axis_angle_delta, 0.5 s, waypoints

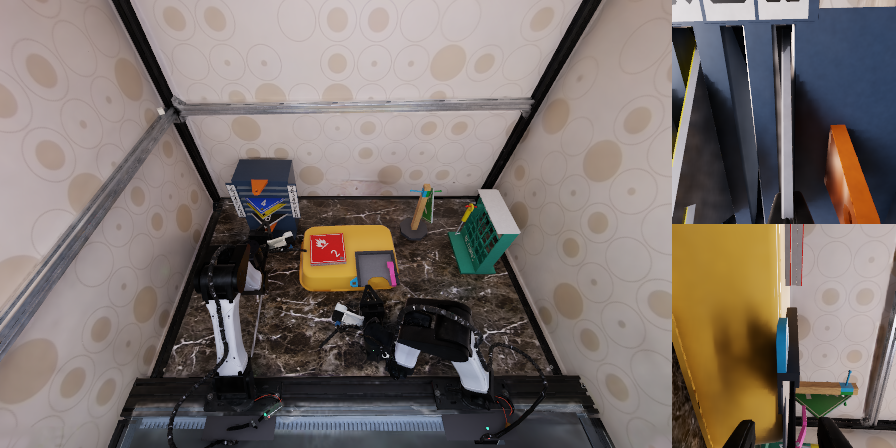R 264 -43 77, 100 4 -6, 6 0 100, 34. L 521 308 102, 100 -3 0, 0 1 -100, 5. Camera -123 54 879, 64 0 -77, -1 -100 -1

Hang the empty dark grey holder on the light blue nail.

right position: 3.2 0.6 -0.4; rotation: -0.33 0.14 0.93 1.5; gripper: 2.2
left gripper: 0.0
